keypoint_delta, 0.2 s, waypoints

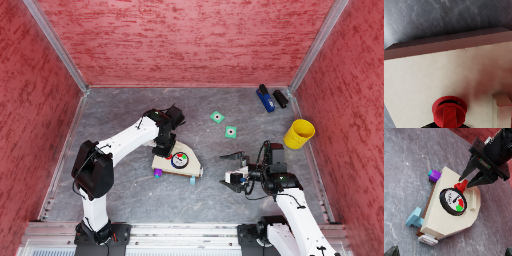R 105 737 276, -91 35 23, 0 -55 83, 80. L -111 827 384, 0 100 0, 32 0 95, 25. Camera 924, -1 85 52, 100 1 0

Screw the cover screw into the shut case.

R501501499499497505499501497 L500508503505500503502501495
